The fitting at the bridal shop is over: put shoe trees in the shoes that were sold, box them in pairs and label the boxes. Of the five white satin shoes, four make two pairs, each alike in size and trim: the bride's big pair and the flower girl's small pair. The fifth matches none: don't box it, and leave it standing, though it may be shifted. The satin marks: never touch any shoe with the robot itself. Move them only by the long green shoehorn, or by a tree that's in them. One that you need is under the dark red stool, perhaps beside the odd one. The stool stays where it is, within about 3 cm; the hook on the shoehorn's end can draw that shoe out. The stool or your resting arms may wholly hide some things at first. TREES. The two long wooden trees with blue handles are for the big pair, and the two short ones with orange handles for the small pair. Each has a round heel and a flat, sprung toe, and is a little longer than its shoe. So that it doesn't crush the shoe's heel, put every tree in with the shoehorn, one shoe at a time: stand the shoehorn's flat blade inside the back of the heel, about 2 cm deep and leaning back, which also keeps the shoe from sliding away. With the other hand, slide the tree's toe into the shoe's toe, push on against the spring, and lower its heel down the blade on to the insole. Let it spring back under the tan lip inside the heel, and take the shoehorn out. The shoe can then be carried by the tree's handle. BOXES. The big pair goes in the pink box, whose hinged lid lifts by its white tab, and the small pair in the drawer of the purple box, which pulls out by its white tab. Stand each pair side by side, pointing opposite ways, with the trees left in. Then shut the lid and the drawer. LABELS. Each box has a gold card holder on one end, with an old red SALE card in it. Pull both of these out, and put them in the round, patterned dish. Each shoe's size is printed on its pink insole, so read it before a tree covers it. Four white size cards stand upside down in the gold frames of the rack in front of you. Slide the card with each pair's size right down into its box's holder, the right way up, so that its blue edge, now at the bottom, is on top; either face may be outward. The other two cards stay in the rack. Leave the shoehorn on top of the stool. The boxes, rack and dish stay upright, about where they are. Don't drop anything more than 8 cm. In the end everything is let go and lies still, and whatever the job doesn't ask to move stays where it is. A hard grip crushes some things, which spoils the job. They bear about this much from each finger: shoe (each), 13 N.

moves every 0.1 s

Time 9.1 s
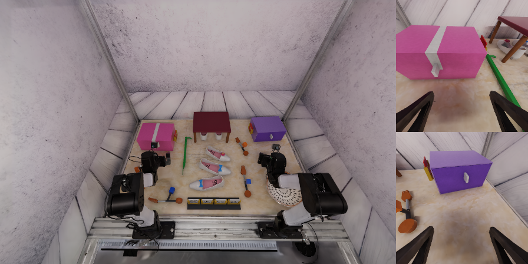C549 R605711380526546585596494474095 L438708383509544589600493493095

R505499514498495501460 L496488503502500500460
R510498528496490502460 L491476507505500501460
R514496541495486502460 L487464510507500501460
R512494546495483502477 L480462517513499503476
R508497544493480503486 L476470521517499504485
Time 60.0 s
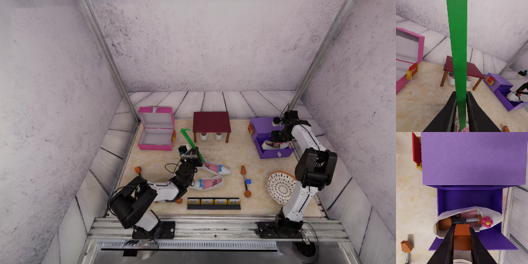C549 R612697397498592538600499508024 L493678372522500598589459480013

R499488504504500500490
R502493504
R502496503
R503497503
R502497503
R503497503
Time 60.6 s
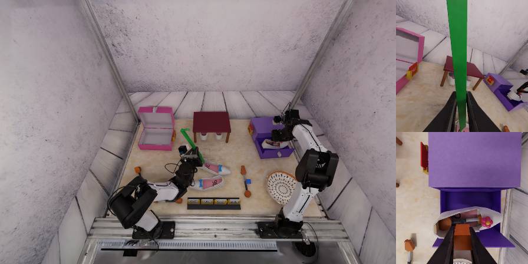C549 R612694398497592540600499508024 L493678372522500598589459480013

R502498502
R502500501
hold
R502501501
hold
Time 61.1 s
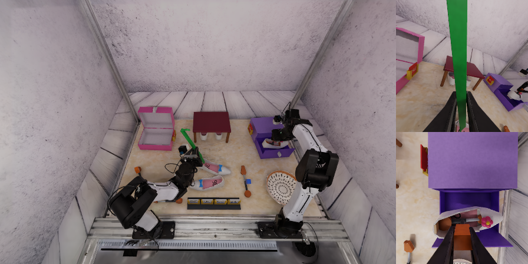C549 R612694398498591541600498508024 L493678372522500598589459480013

hold
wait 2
R500503501497502501490
R500505501494503501490
R500508500494503501490
R500518496493502501490
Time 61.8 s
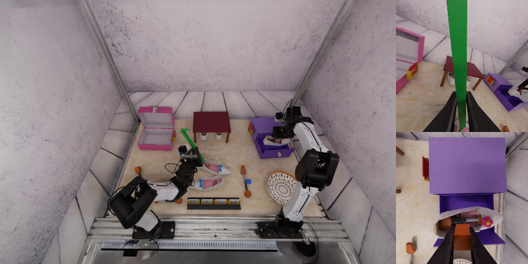C549 R614690400500590543600498505024 L493678372522500598589459480013

R499528490491501502490
R499531489492500502490
R499533488492500502490
R498529490493500502490
R498524493495500501490
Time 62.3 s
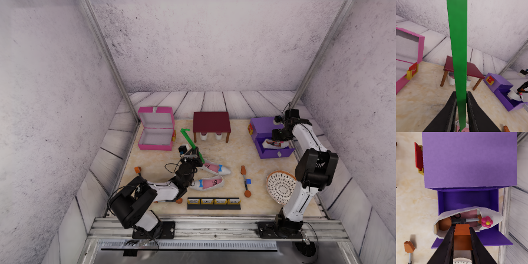C549 R613695398500592539600498504024 L493678372522500598589459480013

R499521494496500501490
R499523493496500501490
R499522492496500501490
R499521492497500501490
R500517493
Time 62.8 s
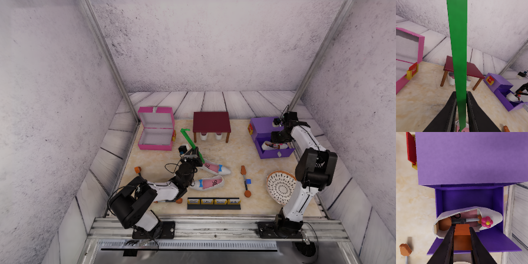C549 R613699397499593538600499505024 L493678372522500598589459480013

R500515492
R500513492
R500514491
R501513490
R501511491
